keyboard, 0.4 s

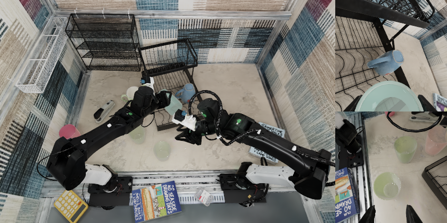R 35 687 305, -78 63 7, 20 13 97, 36. L -28 696 501, 50 44 75, 78 -60 -17, 64. Camera 920, -1 86 51, 100 2 0

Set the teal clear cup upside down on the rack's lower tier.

R> a26 f16 s28 i2 q4 l10 L> a1 f12 w17 i4 j9 x41
